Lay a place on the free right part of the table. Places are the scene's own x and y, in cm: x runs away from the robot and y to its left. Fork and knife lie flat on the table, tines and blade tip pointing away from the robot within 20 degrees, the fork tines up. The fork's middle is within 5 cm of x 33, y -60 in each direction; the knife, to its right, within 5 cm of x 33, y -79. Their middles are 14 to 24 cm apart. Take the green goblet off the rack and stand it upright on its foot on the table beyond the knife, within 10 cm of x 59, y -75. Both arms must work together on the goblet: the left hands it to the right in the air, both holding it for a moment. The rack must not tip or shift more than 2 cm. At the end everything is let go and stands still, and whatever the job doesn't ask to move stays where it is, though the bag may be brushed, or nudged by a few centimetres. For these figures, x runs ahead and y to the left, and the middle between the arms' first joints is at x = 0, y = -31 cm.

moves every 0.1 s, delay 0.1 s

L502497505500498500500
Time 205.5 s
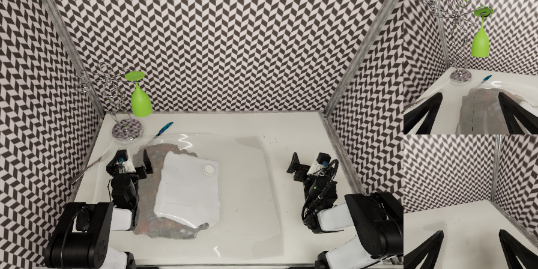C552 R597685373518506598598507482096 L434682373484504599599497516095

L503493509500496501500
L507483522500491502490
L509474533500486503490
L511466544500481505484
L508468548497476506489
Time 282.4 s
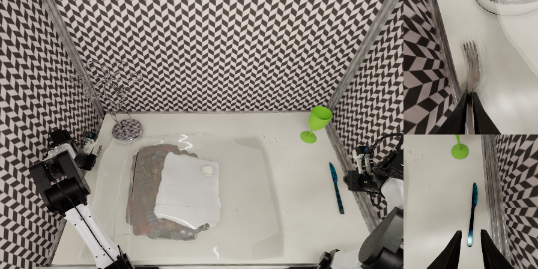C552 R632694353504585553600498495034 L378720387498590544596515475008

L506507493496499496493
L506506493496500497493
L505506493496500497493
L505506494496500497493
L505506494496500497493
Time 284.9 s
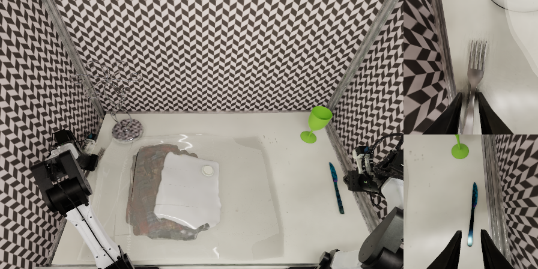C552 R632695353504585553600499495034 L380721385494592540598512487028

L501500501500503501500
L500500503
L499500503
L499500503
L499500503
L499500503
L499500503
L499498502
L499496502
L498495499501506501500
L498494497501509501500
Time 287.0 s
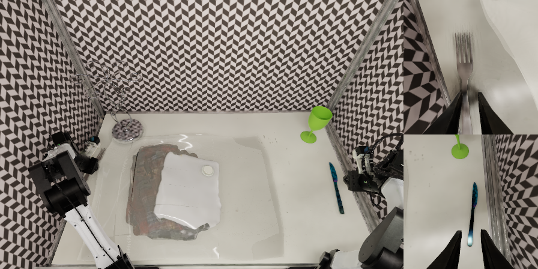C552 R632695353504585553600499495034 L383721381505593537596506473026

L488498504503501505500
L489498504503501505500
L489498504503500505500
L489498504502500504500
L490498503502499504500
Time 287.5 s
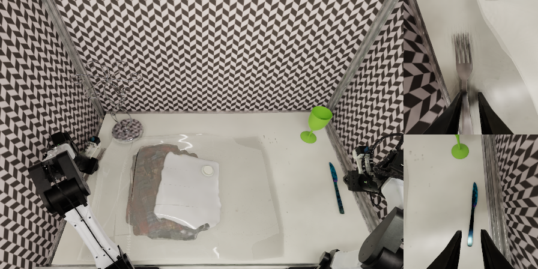C552 R632695353504585553600499495034 L383721382505593537595506470026

L490498503502499504500
L490498503502499504500
L490498503502498504500
L490498503502498504500
L490498503502498504500
L490498503502498504500
L490498503502498504500
L490498503502498504500
L490498503502498504500
L490498503502498504474
L490498503502498504474
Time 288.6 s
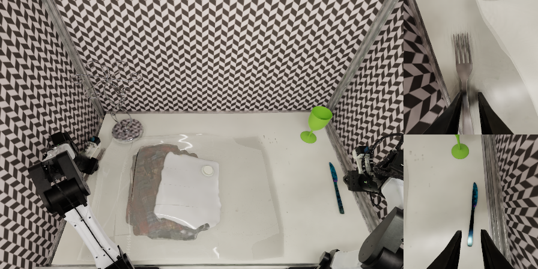C552 R632695353504585553600499496034 L383721381506593537595506470018

L490498504502498504490
L490498504502498504490
L491498504502498503490
L491498503502498503490
L491498504502498503490
L492498503502498503490
L492498504502498503490
L492498504502498503490
L492498504502498503490
L492498504502498503490
L492498503502498503490
L492498504502498503490
L492498503502498503490
L492498503502498503490
L492498503502499503490
L492498504502499503490
L493494503502499504490
L495491503502499504490
L499476501502498504490
L502462499502498503490
L512445494501497502490
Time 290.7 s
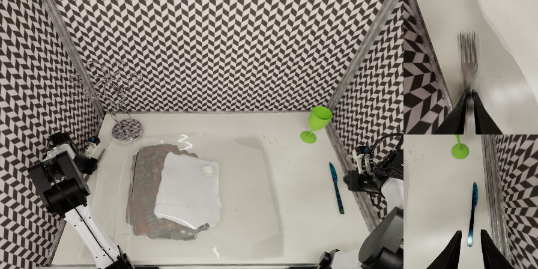C552 R632695353504585553600499496034 L383721381505593537595507470011

L522428493502496500490
L520431500506497500490
L532427504510497500490
L545428504510497499490
L541439505510498499490
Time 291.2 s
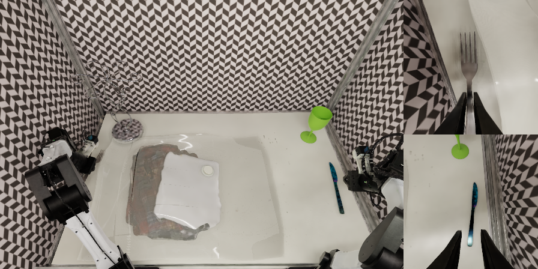C552 R632695353504585553600499496034 L388711373503596529597504474011

L541444508511498499490
L539453508511497499490
L545457506510497498490
L536458510511498499490
L537458512513499499490
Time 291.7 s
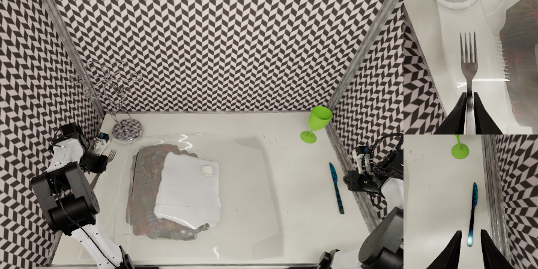C552 R632695353504585553600499496034 L403703369506596527597501476011

L539462512513498499490
L546464510513498499490
L539463515514499499490
L538462516516498499490
L539463516516497499490
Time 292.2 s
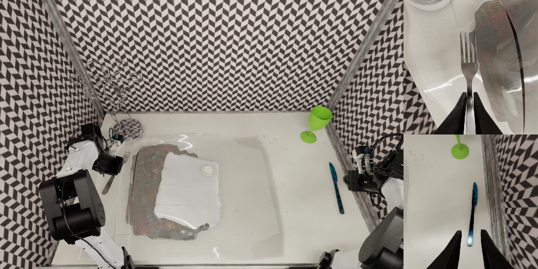C552 R632695353504585553600499496034 L417702366508597525597499476011

L546465514515497498490
L540464517515498498490
L540464517516498497490
L543466514515498496490
L552468511514499495490
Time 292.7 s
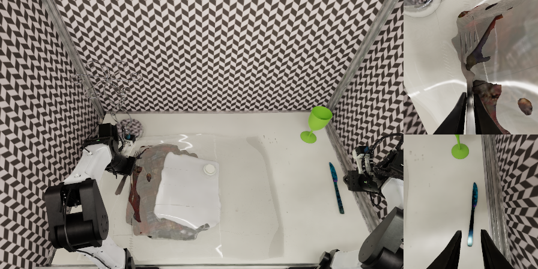C552 R632695353504585553600499496034 L430700365506596527598500478011

L545469511513499494490
L550469509513501492490
L555469508513501491490
L561468507513501491490
L555468507512502490490
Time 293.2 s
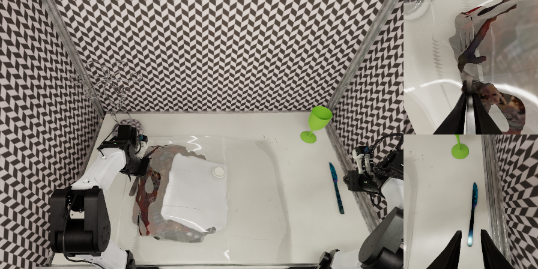C552 R632695353504585553600499496034 L442700364503596529598503482011

L555469507512502489490
L555469506512501489490
L562469505512501489490
L556469505512502488490
L552470505511500488490
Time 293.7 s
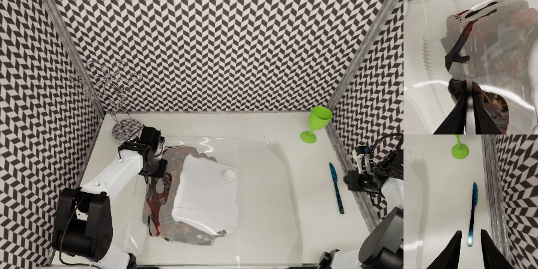C552 R632695353504585553600499496034 L459699362506595530598501479011

L549470506511498489490
L556470506511498489490
L550470507511499489490
L550470509510498489490
L552471510510497489490
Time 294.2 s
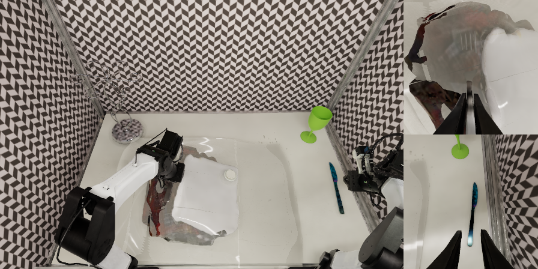C552 R632695353504585553600499496034 L473699359509594532598498478011

L560471509510498489490
L551471507509498488490
L550471508508498487490
L553472508508498486490
L562473507508499486490
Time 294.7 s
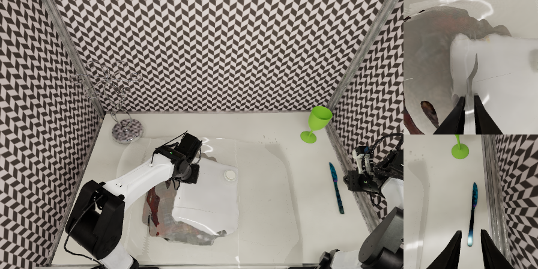C552 R632695353504585553600499496034 L487699358510594533598497481011

L555474505507500486490
L555477504506500486490
L557479502504499485490
L564480500503500485490
L556481498502501485490
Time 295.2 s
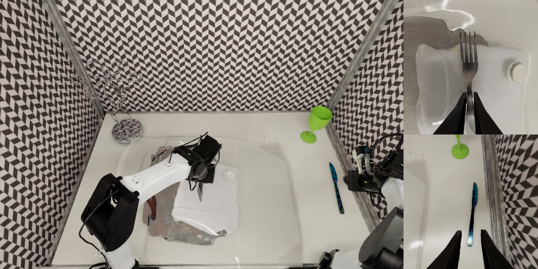C552 R632695353504585553600499496035 L501699359512592536598494481011

L556481497502500485490
L560482496501500484490
L571484493501502483490
L561485493500503484490
L558486492499502485490
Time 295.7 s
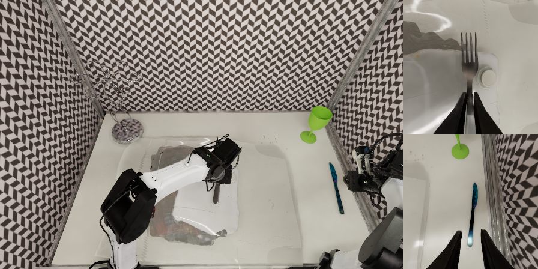C552 R632695353504585553600499496035 L517699359516591537598490482011

L558484491498502485490
L568484491499502484490
L562484491499503484490
L568486488499503482490
L570487487498503482490
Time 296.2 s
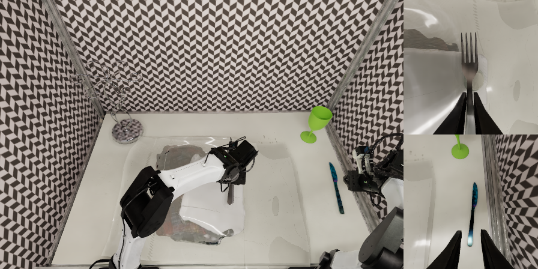C552 R632695353504585553600499496035 L528701359518591536598487483011

L575488486498503482490
L566489485497503483490
L562493482496502484490
L560496483495502486490
L562493487497502486490
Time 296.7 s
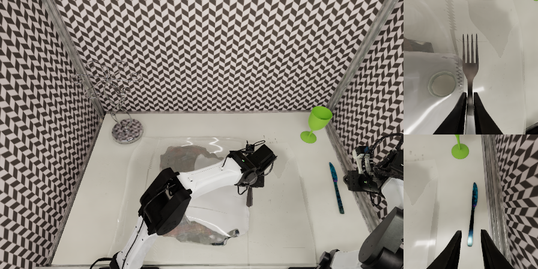C552 R632694353504585553600499496035 L546703357526590535596479482011

L556491485498502486490
L552495482498503488490
L550498485498502489490
L554503489498501489490
L543502487498501491490
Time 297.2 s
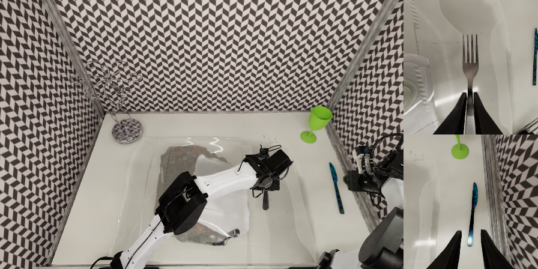C552 R632694353504585553600499496035 L562707355533588533594471482011

L540505485498501492490
L538505484498502492490
L540511483497502493490
L532509480496503495490
L526515478496503497490
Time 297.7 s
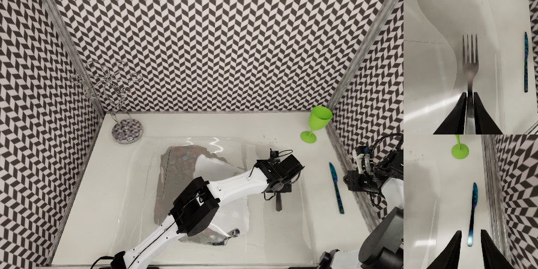C552 R632694353504585553600499496035 L574711356539585536592465483011

L518521478495503499490
L515524480495503500490
L516527478495504500490
L512527478495505502490
L506526480495504503490
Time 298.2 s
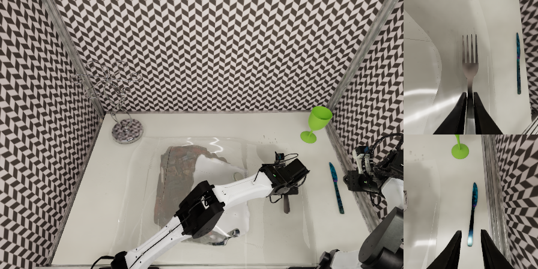C552 R632694353504585553600499496035 L580713355544582537590459483011

L503529480494504504490
L503531480494504505490
L503534479494504505490
L501534479493504506490
L499535477493504507490
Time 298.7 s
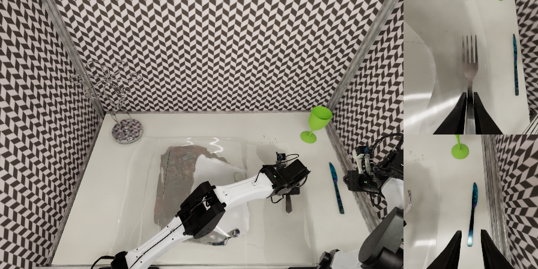C552 R632694353504585553600499496035 L582713356546580538589457482011

L497536476493504507490
L496536476493504508490
L495535475492504508490
L494534475492504509490
L493534475492504509490
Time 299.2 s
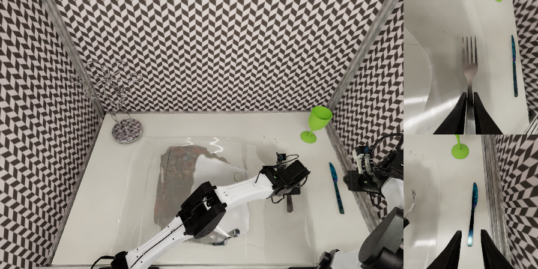C552 R632694353504585553600499496035 L584714357548579538588456482011

L493534475492504509490
L493534475492504509490
L493534475492504509490
L493534475492504509490
L493534475492504509490
L493534475492504509490
L493534475492504509490
L493534475492504509490
L493534475492504509490
L500500500500500500490
hold
L500501498
L501502495
L501502495
L500503495
L500502495
L500502495
L500502496
L498499495498501501490
L496495495497501502490
R500500500500500500493 L492485493495502502490
R500500500500500500493 L488474491492502503490
R500500500500500500490 L482462490492503503490
R500500500500500500493 L477449493493502502490
L485447496496502498490
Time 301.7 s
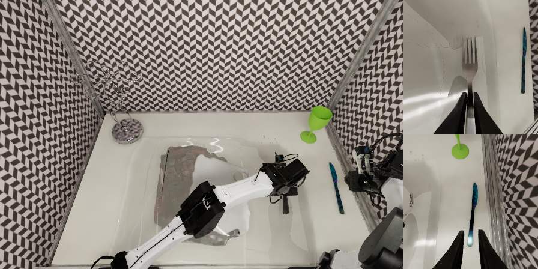C552 R632694353504585553600499496024 L578715355541585533591463484011

R500500500500500500493 L483434497499502496490
R500500500500500500494 L481425498500502495490
L489427499502502492490
L491424502503502491490
R500500500500500500494 L486425506505502490490
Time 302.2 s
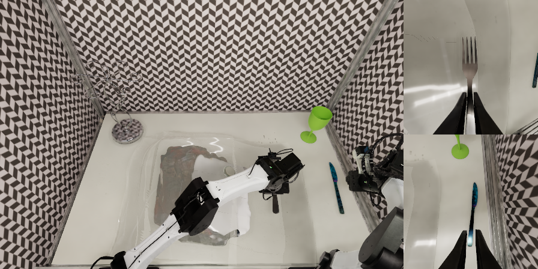C552 R632694353504585553600499496017 L568711353531591527595472486011

R500500500500500500494 L478424507505502491490
L485428508506501489490
L488427510507501488490
L484435509507501489490
R499500500 L475440508506502490490
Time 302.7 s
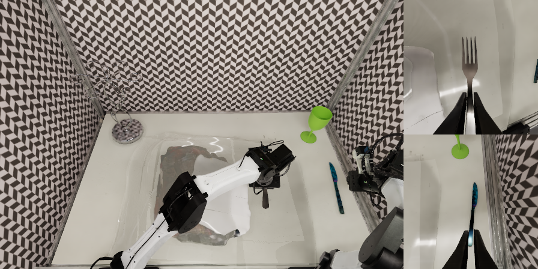C552 R632694353504585553600499496011 L557703354526593526596477485011

L469440510507501490490
R499501499 L482441513508501488490
R495504499497500500490 L485442513509501487490
R491507499495499500490 L485444512509502488490
R487511499493499500500 L475445511508502489490
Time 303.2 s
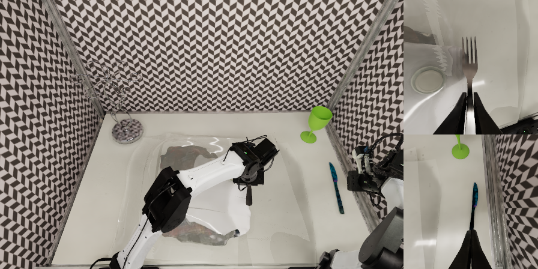C552 R631695353503585553600499497001 L542700355521594525597482485011

R492510497494501500500 L482445513508501489490
R490514496491502500500 L479447513508501489490
R487517495489502500500 L478449512509502490490
R481522495486501500500 L468450510509501492490
R487517495489502500500 L472451512508499492490
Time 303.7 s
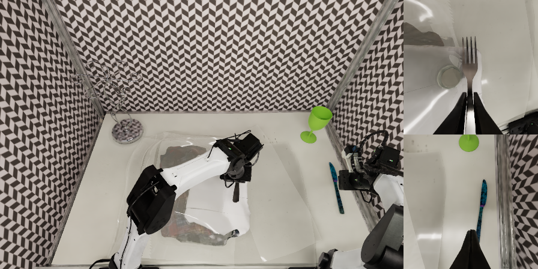C552 R624699354500589546600500500000 L531696356522594525597482482011

R489517494490502499500 L467452514508498494490
R490517494490503499500 L468455513508498494490
R489519494490502499500 L467457510508499495490
R490518494490502499500 L472456510509499494490
R492517493491503498500 L478457510509499494490
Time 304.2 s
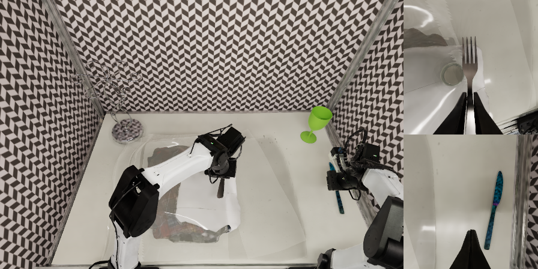C552 R618705355498593536600502502000 L518693359520595526597485482011

R493516493491503498500 L485459509508499494490
R493516493492502498500 L489461508508499493490
R495516492492502498500 L491461508508498493490
R496514492493502498500 L491460508509497493490
R497512492494502498500 L492459509509497492490
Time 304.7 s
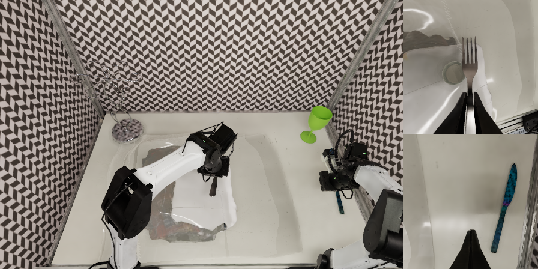C552 R614709355498595530600502502000 L512692359518595525597487480011

R497512492494502498500 L494460508509497492490
R497512492494502498500 L495461509509497492490
R497514492494502498500 L496462508509497492490
R498512492495502498500 L497462508509496492490
R500509492496502498500 L497462509509496492490
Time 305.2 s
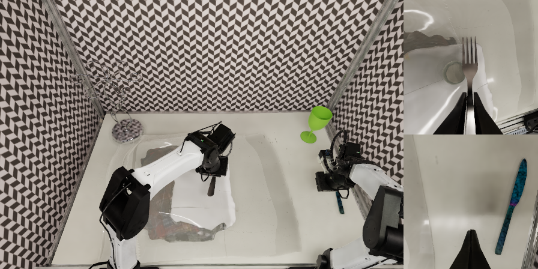C552 R612711355498596526600502502000 L511691359518595525597487480011

R502507492496502498500 L498464508508496493490
R502507493497502498500 L500472508507497494490
R502507493497502498500 L503481507505498495490
R502507493497501499500 L504490506503499497490
R501506494497501499500 L504494505502499498490
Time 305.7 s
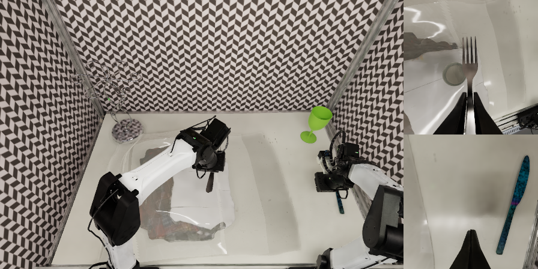C552 R612712354499597525600501501000 L509683360522593531597483482011

R501504496 L504496504
R501502497 L504498502
R500501498 L504500501
L503500501
L503500501
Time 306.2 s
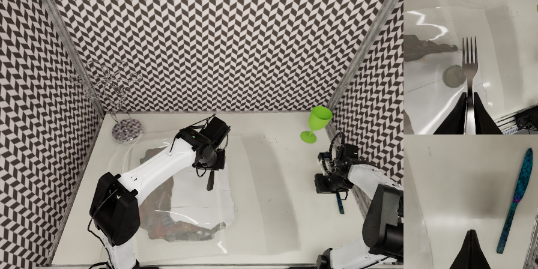C552 R612714353500597523600500501000 L510682361523592532597482483011

L503501501
L503501500
L503501500
L503502499
L502502499
L502502499
L502502499
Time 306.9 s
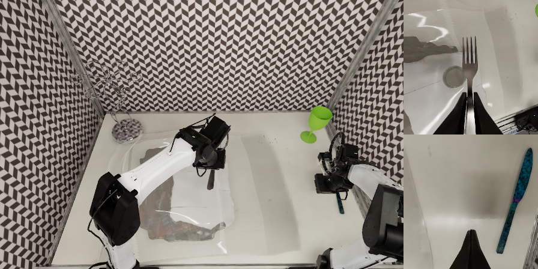C552 R612714353500597523600500501000 L510682362523591533597482483011

L502502498
L501502499
L501502499
L501502499
L501502499
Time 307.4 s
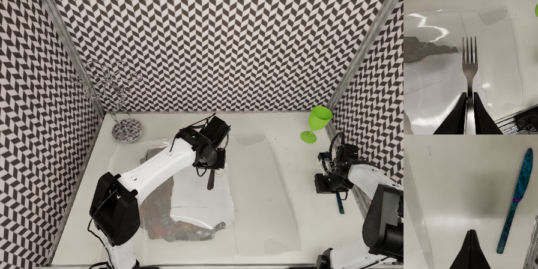C552 R612714353500597523600500501000 L510682362523591533597482483011

L500502499
L500502499
L501502499
R495502498 L501502499
R489504497
R477507493
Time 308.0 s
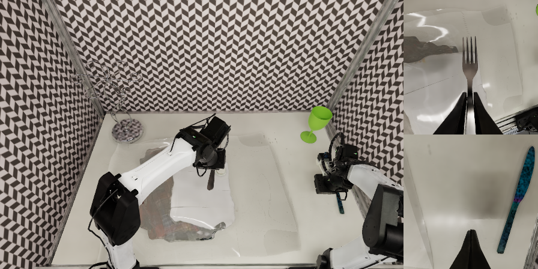C552 R611714352499598522600501501000 L510682362523592533597482483011

R469507493
R466506494504502499500
R467504497505503499500
R472502500506504499500
R476502502506505499500
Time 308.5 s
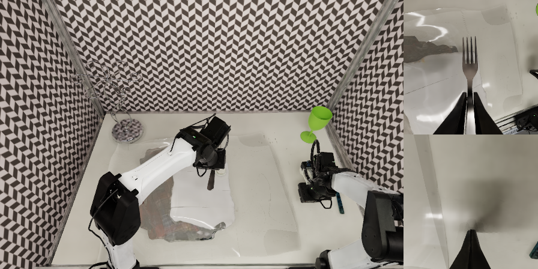C552 R596721346498598518600501505000 L510682362523592533597481483011

R481500504506505499500
R483498506506505500500
R483497506505504500500
R483497504504503501500
R483497504503503501500
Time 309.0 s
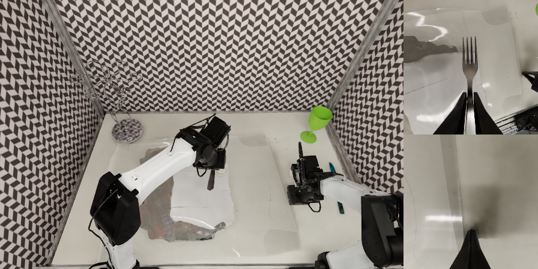C552 R588722346500598520600499503000 L510682362523592533597481483011

R484497503503503501500
R483497504503503501500
R484497504503503500500
R485497505503503500500
R487497506503503500500
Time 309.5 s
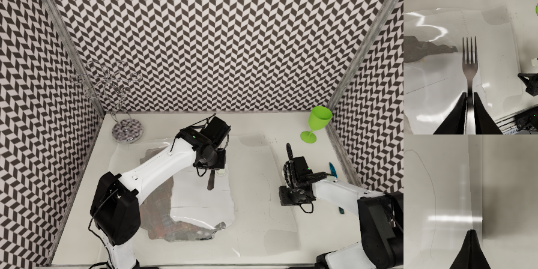C552 R580722345499598521600501503000 L510682362523592533597481483011

R491497507503503500500
R491497508502503500500
R491497508
R489497508
R490497507
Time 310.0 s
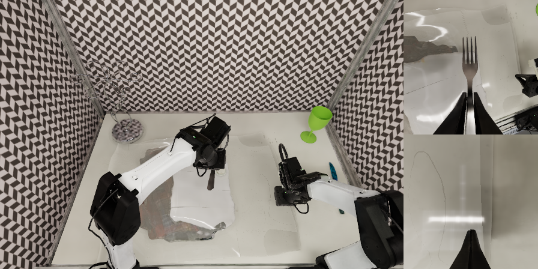C552 R577722345501598522600499502000 L510682362523592533597481483011

R489497506
R488497506502500503500
R490497505
R492497505
R494498506
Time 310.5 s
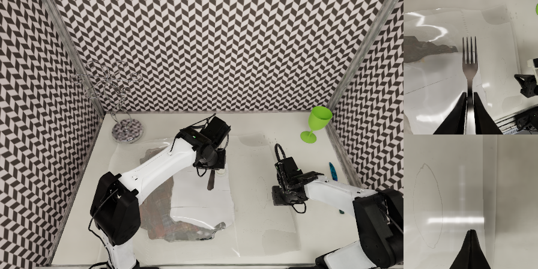C552 R575722345502597522600498501000 L510682362523592533597481483011

R494498506
R494498506
R495497506
R495498505
R496498504
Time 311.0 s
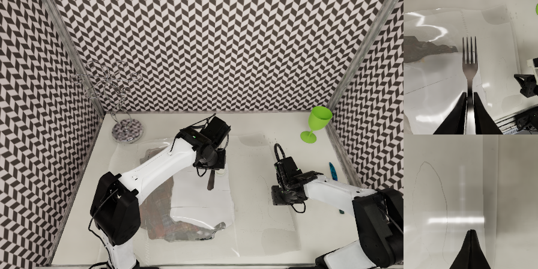C552 R574722346501597523600499501000 L510682362523592533597481483011

R498498503
R499498502
hold
hold
hold
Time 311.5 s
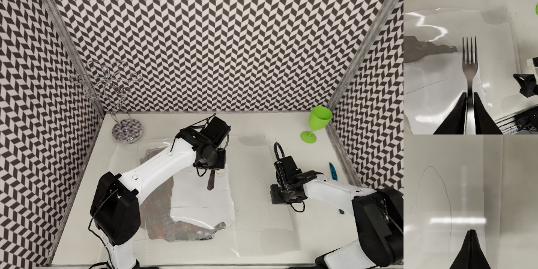C552 R573722346499597523600501501000 L510682362523592533597481483011

hold
hold
hold
hold
hold
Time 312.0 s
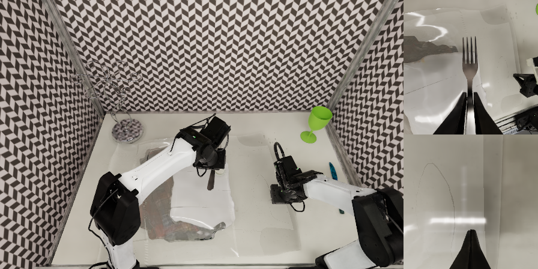C552 R573721347499597523600501501000 L510682362523592533597481483011

hold
hold
hold
hold
hold
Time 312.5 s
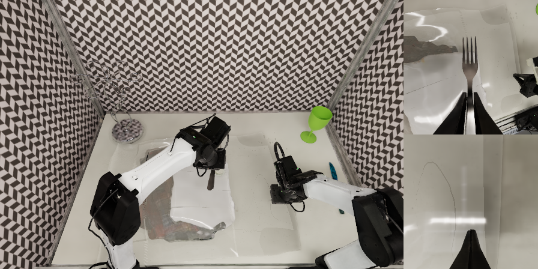C552 R573721347499597523600501501000 L510682362523592533597481483011

hold
hold
hold
hold
hold
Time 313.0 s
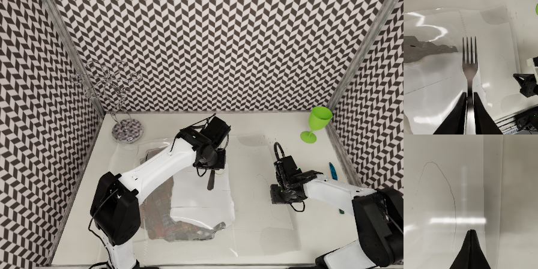C552 R573721347499597523600501501000 L510682362523592533597481483011

hold
hold
hold
hold
hold
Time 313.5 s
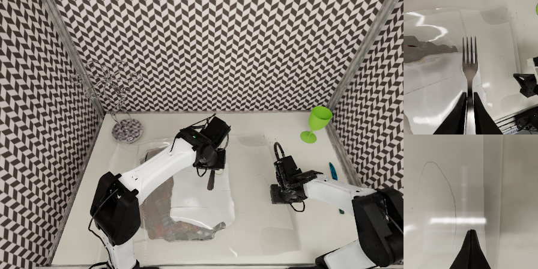C552 R573721347499597523600501501000 L510682362523592532597482483011

hold
R495498500500500502500
R491496500500500504500
R479492499500500509500
R468489498499500514500
R459490497498500517500
R455493496498500518500
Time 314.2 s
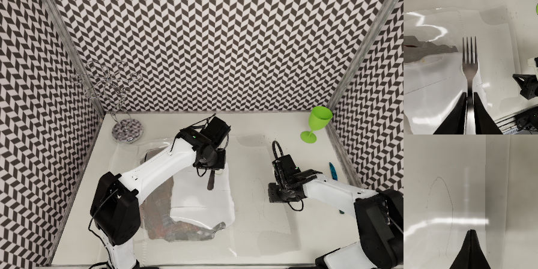C552 R568719347494597525600506501000 L510682362523592532597482483011

R453496495497500518500
R451498496498501519500
R454498498498501517500
R458501499498501514500
R464502500498501510500
